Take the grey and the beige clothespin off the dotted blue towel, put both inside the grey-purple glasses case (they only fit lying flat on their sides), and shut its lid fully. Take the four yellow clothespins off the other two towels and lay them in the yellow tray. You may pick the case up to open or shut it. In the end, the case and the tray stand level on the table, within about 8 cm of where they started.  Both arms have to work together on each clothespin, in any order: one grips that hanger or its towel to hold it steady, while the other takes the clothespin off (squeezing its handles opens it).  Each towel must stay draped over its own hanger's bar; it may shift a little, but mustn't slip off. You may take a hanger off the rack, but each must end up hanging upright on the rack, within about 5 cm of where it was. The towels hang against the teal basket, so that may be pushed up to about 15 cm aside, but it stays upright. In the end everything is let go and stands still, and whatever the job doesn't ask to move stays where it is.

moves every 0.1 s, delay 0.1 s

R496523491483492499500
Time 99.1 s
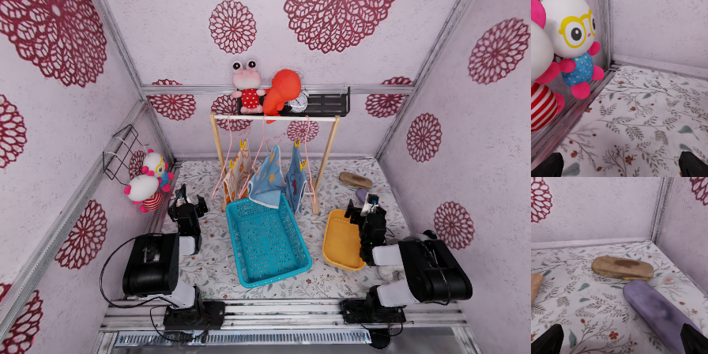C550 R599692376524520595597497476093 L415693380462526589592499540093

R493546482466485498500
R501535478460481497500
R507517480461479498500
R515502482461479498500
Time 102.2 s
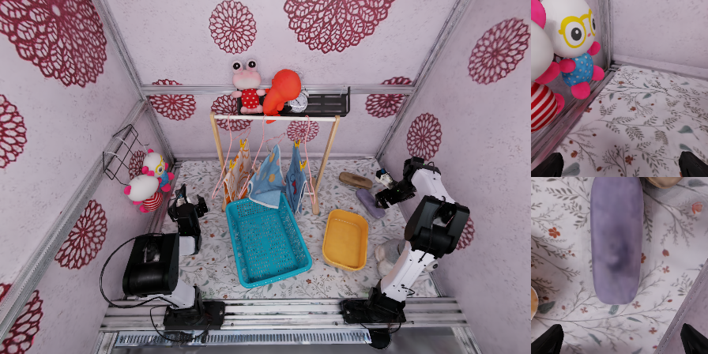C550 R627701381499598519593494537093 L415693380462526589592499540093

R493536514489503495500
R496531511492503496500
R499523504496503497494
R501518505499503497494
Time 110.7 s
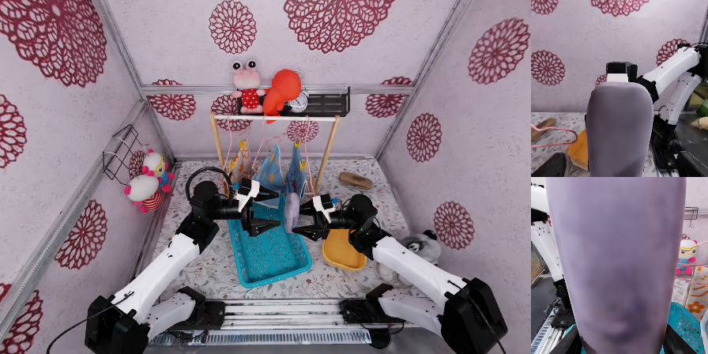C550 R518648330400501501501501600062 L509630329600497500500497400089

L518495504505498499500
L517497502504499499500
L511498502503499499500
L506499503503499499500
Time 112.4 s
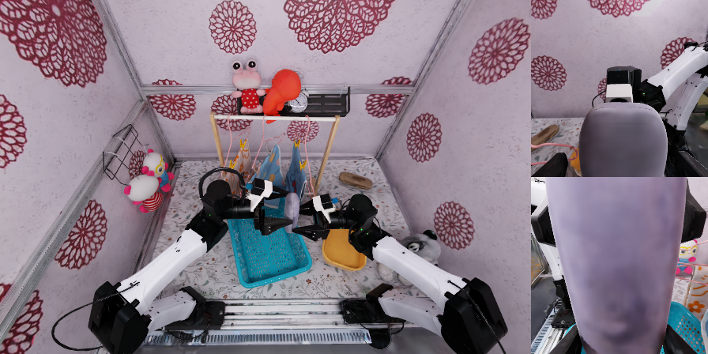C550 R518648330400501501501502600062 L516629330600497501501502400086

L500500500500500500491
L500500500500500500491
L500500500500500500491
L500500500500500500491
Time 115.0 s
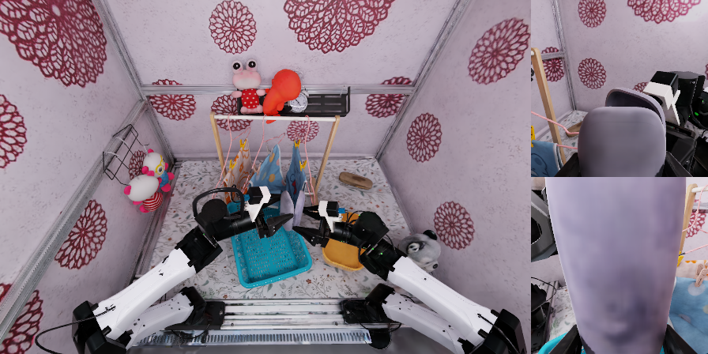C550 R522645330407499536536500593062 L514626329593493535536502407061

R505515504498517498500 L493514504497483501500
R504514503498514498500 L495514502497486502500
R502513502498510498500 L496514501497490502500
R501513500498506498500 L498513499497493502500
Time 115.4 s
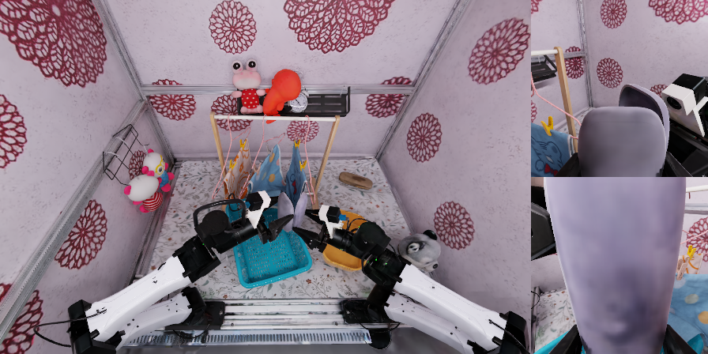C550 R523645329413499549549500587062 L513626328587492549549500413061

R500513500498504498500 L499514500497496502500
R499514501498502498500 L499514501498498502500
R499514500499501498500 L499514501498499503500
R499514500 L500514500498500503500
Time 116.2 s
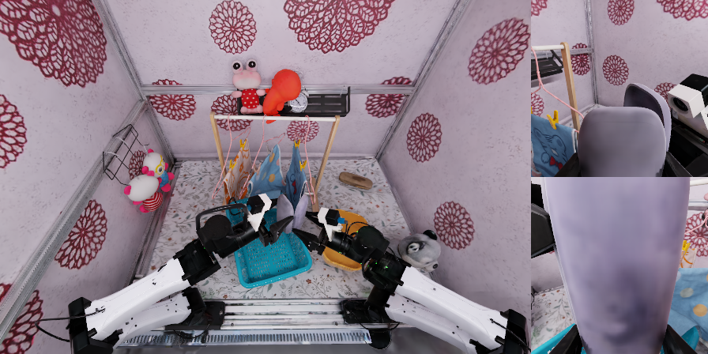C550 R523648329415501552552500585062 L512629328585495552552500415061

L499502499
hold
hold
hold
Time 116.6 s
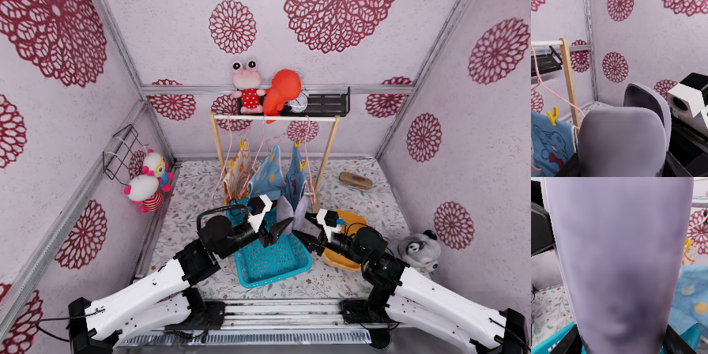C550 R522648329415501552552500585062 L512629328585495552552500415061

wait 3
L500500500500500499521
L499500500499500499521
L499499500500500499512
L499497500
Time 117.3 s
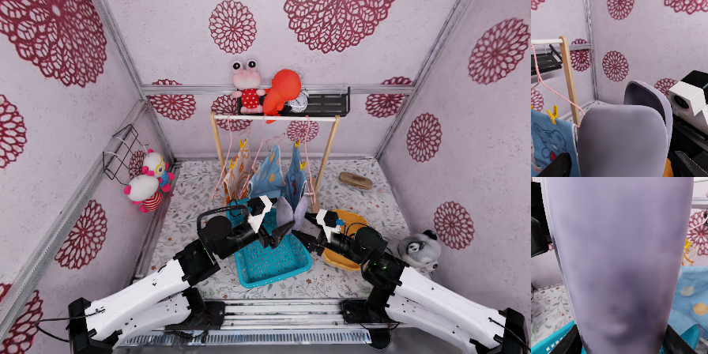C550 R522648329415501552552499585062 L512630328585496552552500415081

L489505493498500501500
L480513487496500504500
L467511481497499503500
L460507480499498502500
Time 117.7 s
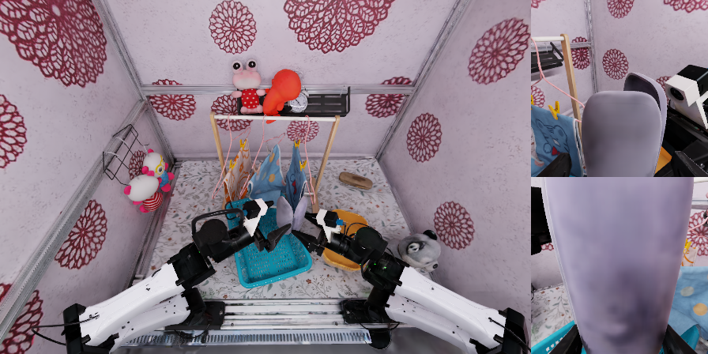C550 R522648329415501552552498585062 L507631324585497552552500415081

R509515500497501490500 L463510491499494503500
R518530499495501480500 L467515503498490505500
R534529500496504473500 L474526519495484509495
R545518499499505471500 L476537530493479513495
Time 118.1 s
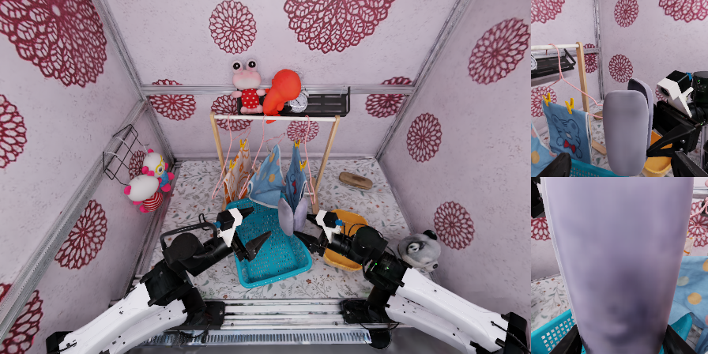C550 R527655330418514556556495583062 L495631321581495558558500419079

R553504499502505471500 L473541539493473515491
R557501499504505470500 L469541544494470516491
R559505502503506469500 L468542547495468516491
R558508503503507468500 L468544548494468517491
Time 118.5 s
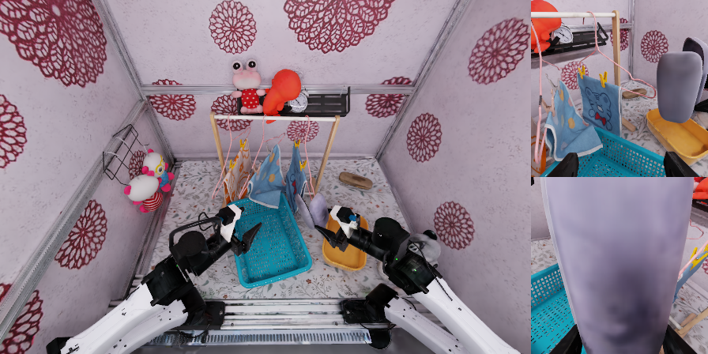C550 R544651335431526568564477573062 L488641331566508575575503434068

R557511508502508468500 L471542543494472516491
R556512512502508469500 L473537538495475515491
R555515519501509469500 L478528529496481512491
R554515523502510470500 L484520521498486509491
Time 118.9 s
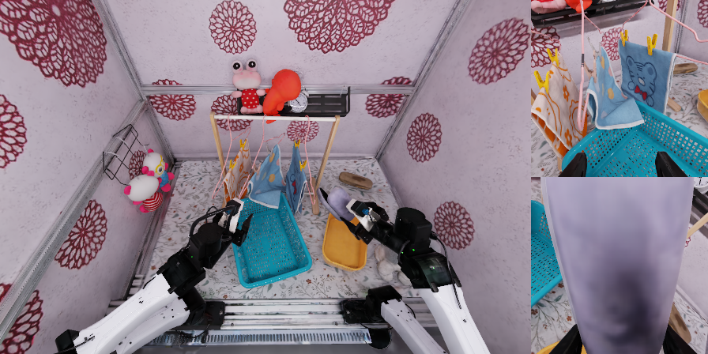C550 R570653343461541582567451556062 L480656344539525588589513457053

R551516528503509471500 L489508513500491505493
R552515532504510471500 L493502508501494503500
R553517538505511472500 L495497506502496501500
R552522541505512472500 L496496505502497501500
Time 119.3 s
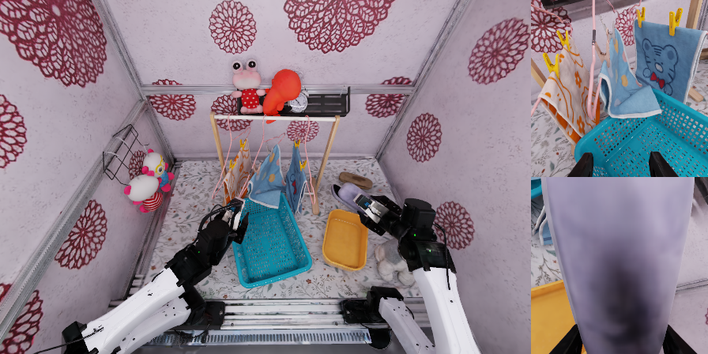C550 R584658352482548586559436549062 L478660347533529590591516461047

R552524543505513472500 L497496504502498500500
R552521544507513472500 L497496504
R554516545508514472500 L498496504
R554513545509514472500 L499497503
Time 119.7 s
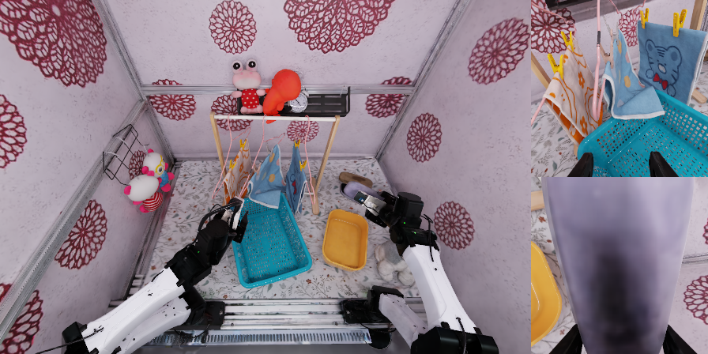C550 R602673366509551586545421542062 L478659347531528591592516463047

R552515545508513474500 L500498501
R549517543508512475500
R542521535507509480500
R536524528507507483500
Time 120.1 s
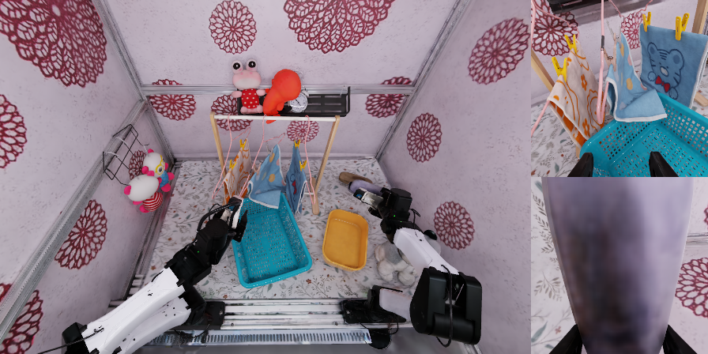C550 R615684378528547584532413538062 L477658348531527591592516464047

R528525518507505487500
R523526512506503490500
R517530504504502494500
R515533499502501497500
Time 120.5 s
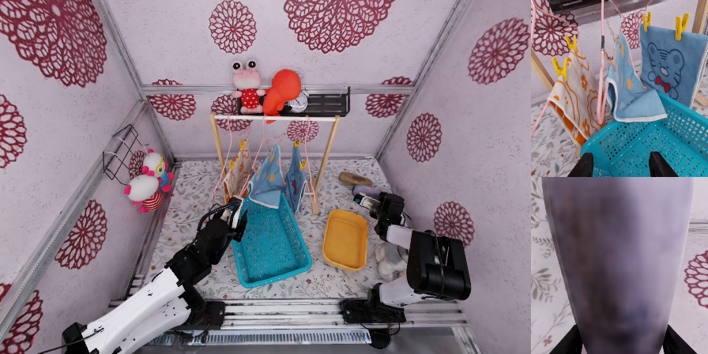C550 R623698382537544582524410537062 L477658348531527591592516464047

R510526497
R506517499
R502509501503499498500
R500508501503498499500
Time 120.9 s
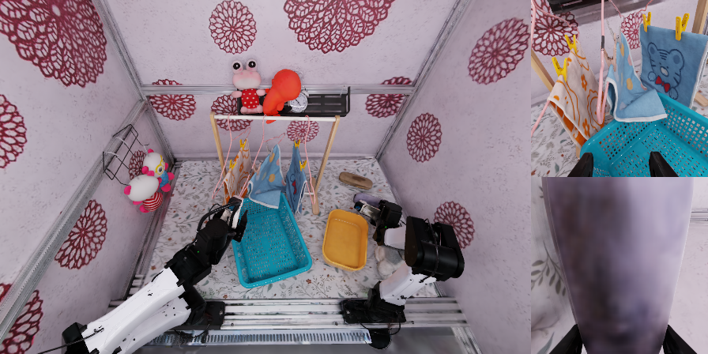C550 R627708380540544580524410537062 L477658348531527591592516464047

R500513498500498500500
R499517496
R499513497
R498508499
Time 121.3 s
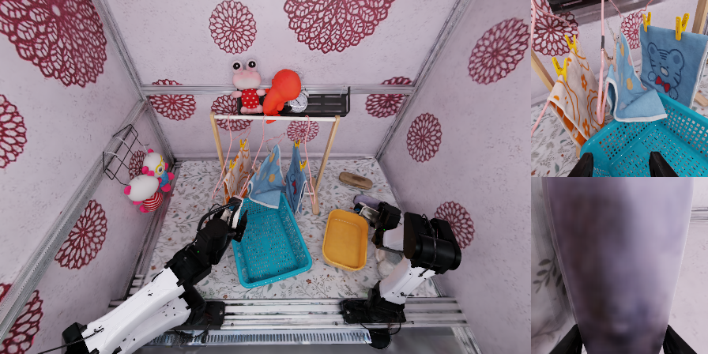C550 R628712379541543580523410536062 L477658348531527591592516464047

R498503500
R498502501
R497504501
R497505500498498502500
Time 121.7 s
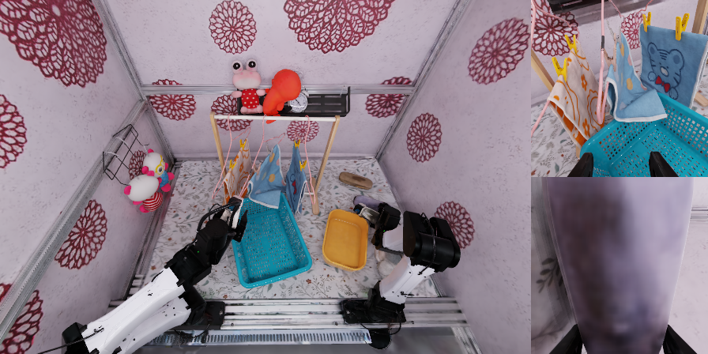C550 R628712379541542581523409536062 L477658348531527591592516464047

R497505500498498501500
R498505499
R499504499
R499504499
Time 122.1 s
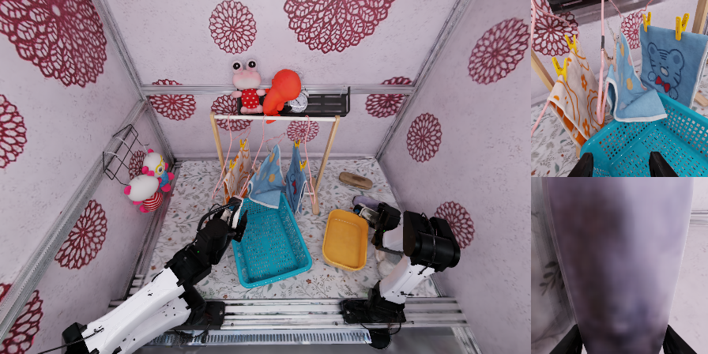C550 R627712379540542581523410536062 L477658348531527591592516464047

R500503499
R500502499
hold
hold
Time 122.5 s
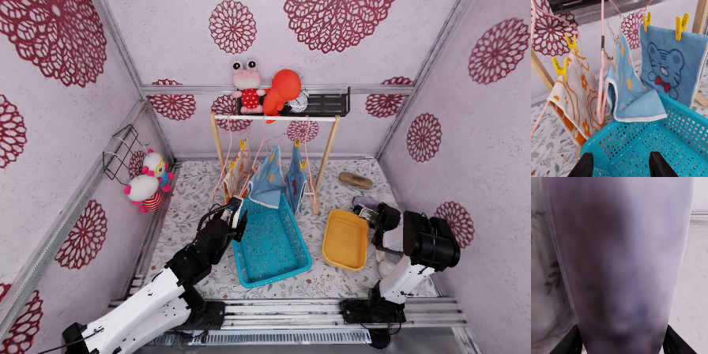C550 R627713379539543581523410537061 L477658348531527591592516464047

hold
hold
R500500500500501500514 L501499508498502501500
L503499516496504501500
L500496530496502501500
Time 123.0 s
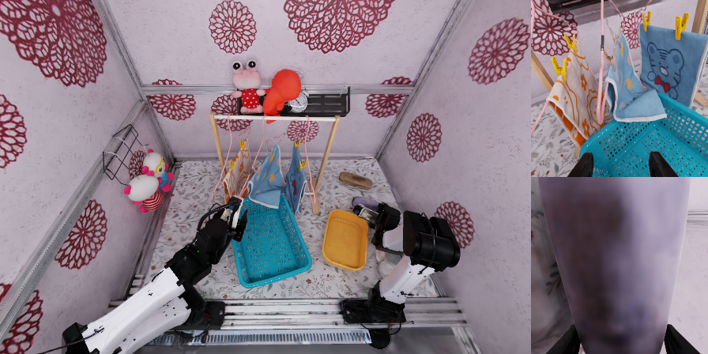C550 R627713379539544581523410537070 L477659349531528591592516464047

R500500500500501500494 L500492537497501500500
L505494536
L511495533502503498500
R501500500500500501509 L514497530504503498500
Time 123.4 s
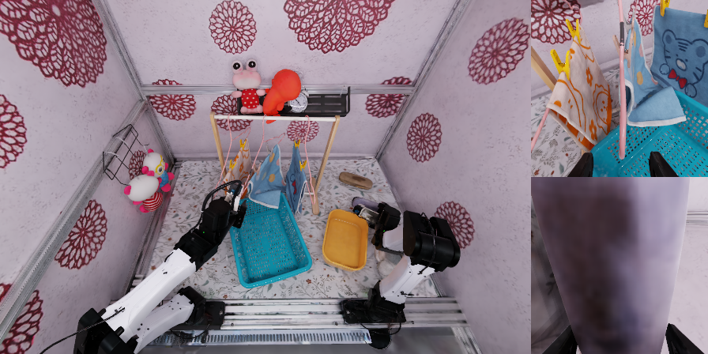C550 R627713379539544581523410537069 L475662361527537589593516466047

R501500499500501501509 L513498531504502498500
R498499494498501501506 L510498529504501499495
R495498489497500501500 L508497525503501499495
R494497483495501502500 L506491517504501498500
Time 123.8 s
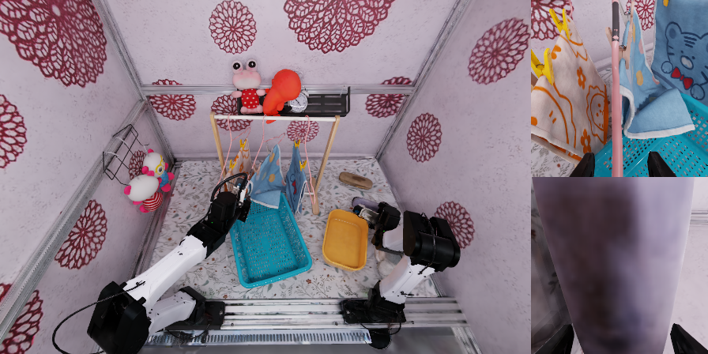C550 R627713379539545580523411538077 L478668369527540588592516465043

R492497479494501502500 L504487510505501498500
R491491481494501502500 L503486506505501498500
R490485485494500502500 L502487505505501498500
R491477488495501502500 L502488504504501499500
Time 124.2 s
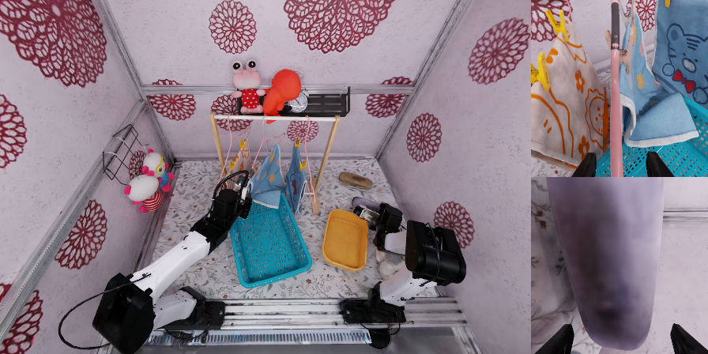C550 R625709375540547579524412540077 L479668371527539588592516465042

R491474489495502502500 L502489504503501499500
R490469490495502501496 L501491503
R488466489494503501500 L501494502
R482456491497501500493
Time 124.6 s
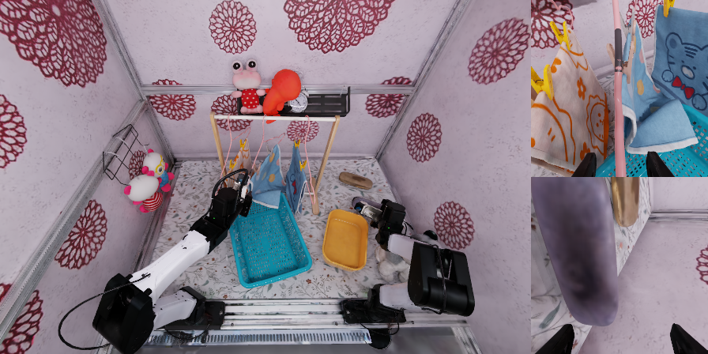C550 R622698373540547578525412541075 L480665372528536589592516464042

R477447492500500500493
R478452494502500500493
R483460495502500500493
R492481495500501500493
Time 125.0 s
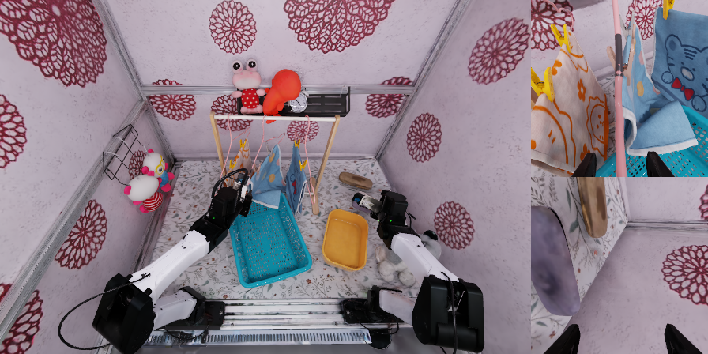C550 R615680373539543582523410537066 L480665372528536589592516464042

R498495495498501500495
R501499496
R500496498
R500494499
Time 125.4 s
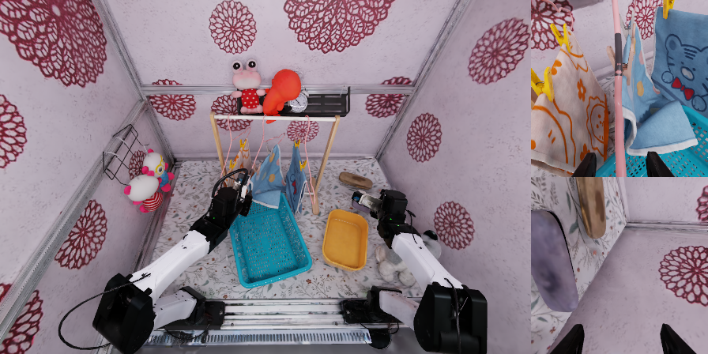C550 R614679372539545580523411539061 L480665372528536589592516464042

R500493500
R500492500
R500492501
R500494501
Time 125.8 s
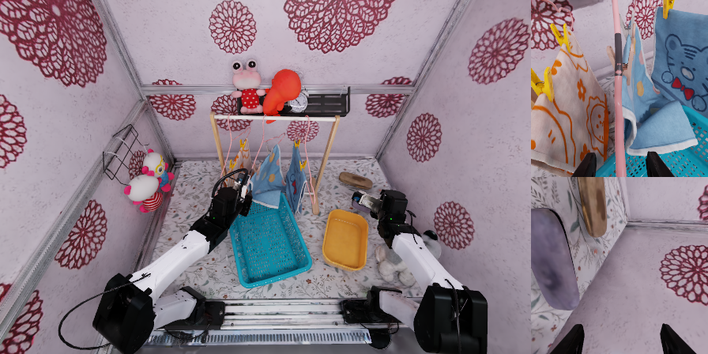C550 R614678371539545580523411538061 L480665372528536589592516464042

R500498501
hold
hold
L500500500500500500460
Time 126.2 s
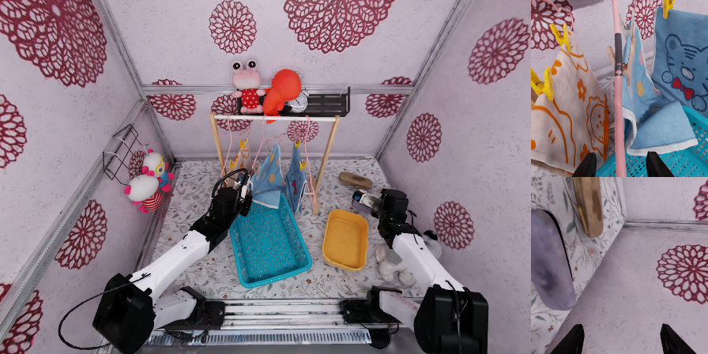C550 R614677372539544581523410538061 L480665372528536589592516464042

L500501500500500500460
L500500500500500500481
hold
hold
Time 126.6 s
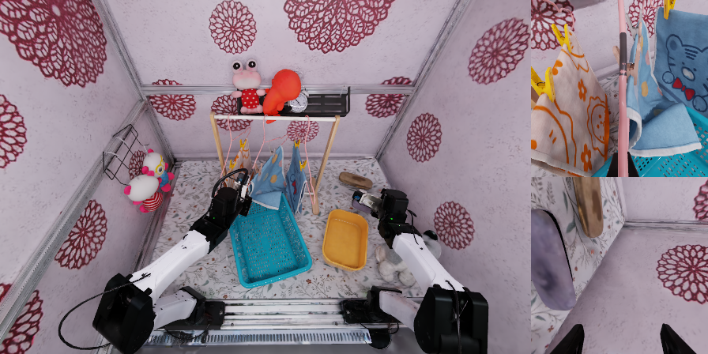C550 R614677372539544581523410538061 L480665372528536589592516465003

hold
R491508490494501508500 L499498498498501501498
R483515479488502516500 L498496496495500503498
R472505471487501523500 L497482497496499502498
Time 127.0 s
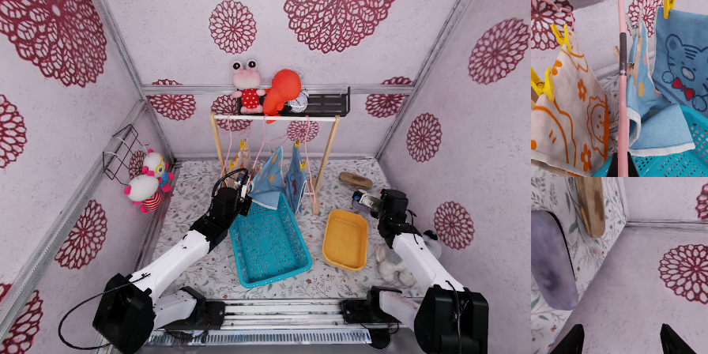C550 R613678371539547580526412539061 L480665372528536589592516464003

R465493467488501527500 L495471499498497501498
R457482465489500531500 L492466496500494500498
R453479463488499534500 L490464492501491500498
R451481460486499536500 L489468481502487499498
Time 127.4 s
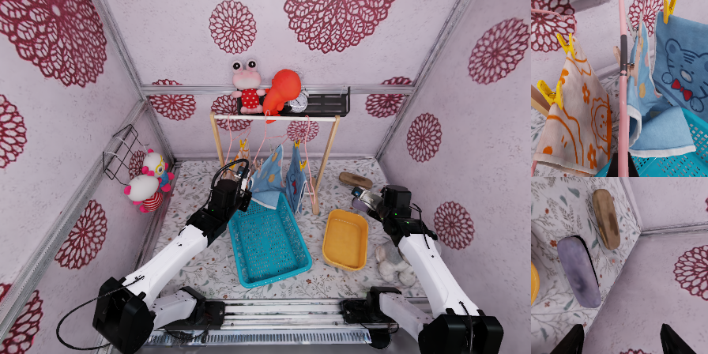C550 R603669364526557578546422542061 L479658372526540588592517465003

R450483459485499536500 L490470469504485498498
R449483458484498537500 L490471457505483497498
R449482458484498537500 L487471453506480497498
R450478461486499537500 L488472449507479496498
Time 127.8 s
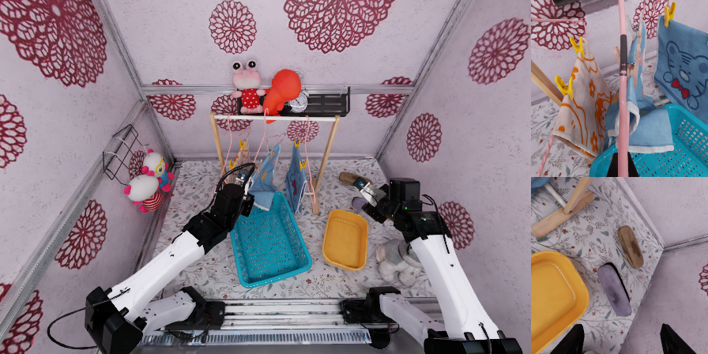C550 R587655355501567574570446547061 L481650360518540590594519473003

R449475465488499537500 L489474447507479496498
R449472471491500537500 L492476450507482496498
R449469477495500537500 L494476454508484496498
R447467484500500537500 L494478466507487496498
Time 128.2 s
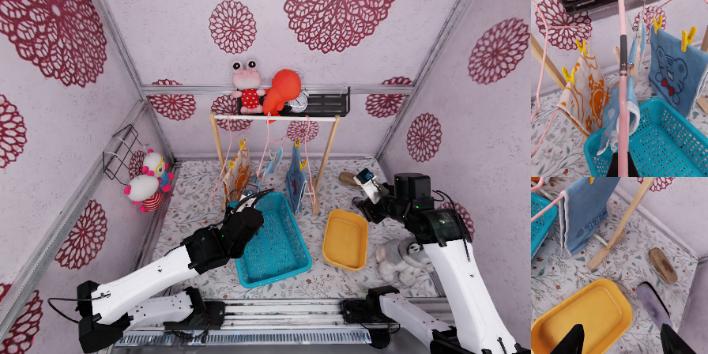C550 R572642348477565572583474550061 L487643342514535593596518479003

R446465489504500538500 L497482476506490497498
R443461496510499538500 L491489489505490498498
R442461502514499538500 L487492497505491499498
R442468507516499537500 L485494501505492499498
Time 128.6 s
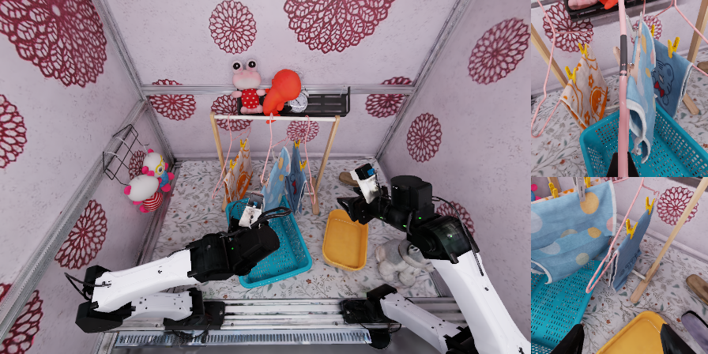C550 R556633343455549575585497553061 L490641336512534593597516482003

R443468511519500537500 L487493501505493499498
R445471513520502536500 L489493501504494499498
R447471513521503536500 L489493501504494499498
R449480514518503531500 L491494501504496500498
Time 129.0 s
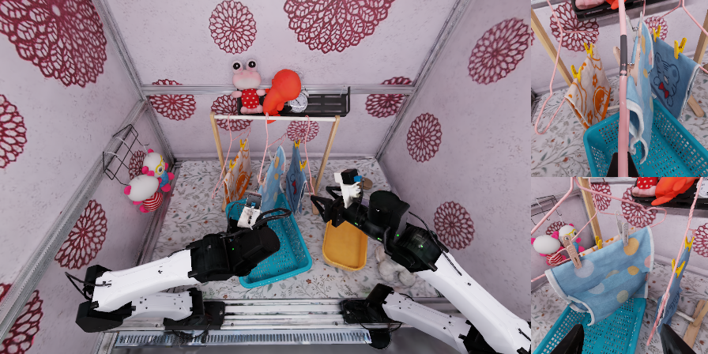C550 R535630342439522576579515560061 L488640336509533594598516485003

R449490516515504526500 L494494500503497499498
R448498519510503517492 L496496500
R447501519507502511492 L498497500
R458498517505502507492 L499499500
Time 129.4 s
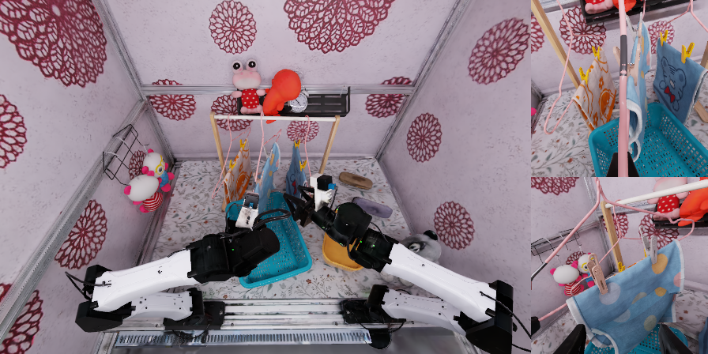C550 R516632346435504576575523562056 L487639336506530595598516489003

R467493513504502506500
R484483507504502506500
R494481504504502506500
R500487502503502504500
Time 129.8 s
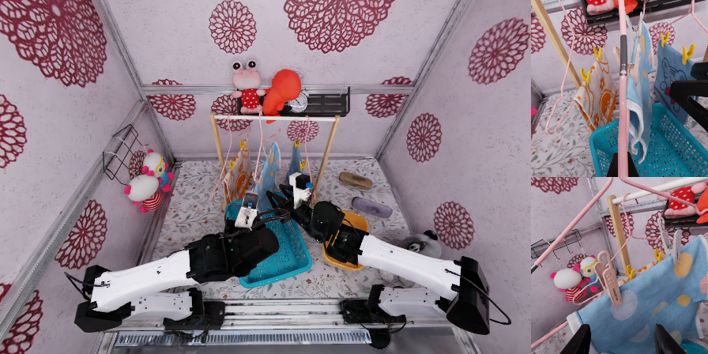C550 R505634350436501576574524562050 L486639336506529595598516489003

R500493501502501502500
R500496501
R499496501
R499497501
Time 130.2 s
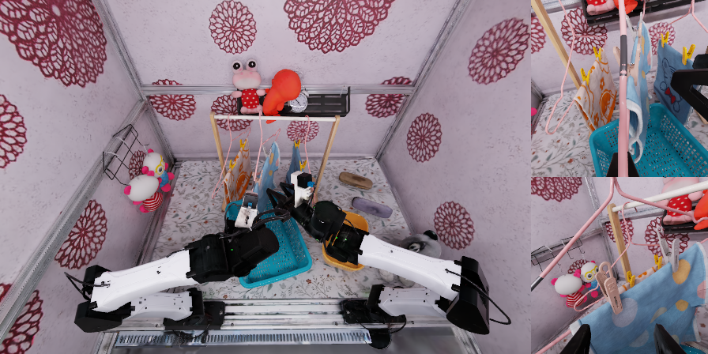C550 R505632350436499577574525562050 L486639336506529595598516489003

R499498501
hold
hold
hold
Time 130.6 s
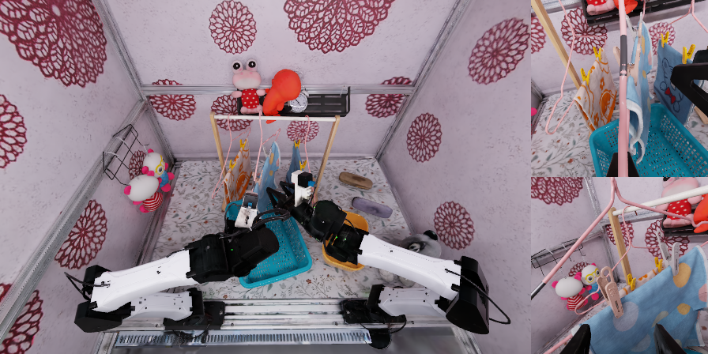C550 R505631350436497577574525562050 L486639336506529595598516489003

hold
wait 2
R490500506499499497500
R480499511497499495500
R473498518497498494500
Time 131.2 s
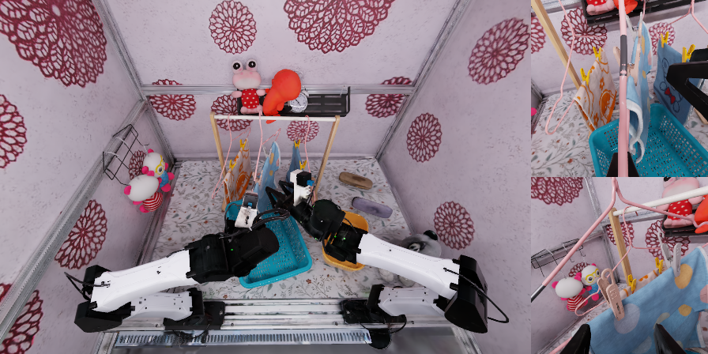C550 R502629352436497577574525562050 L486639336506529595598516489003

R472501520497498494500
R476506521498499495500
R478509522498499495500
R483510521498499496500
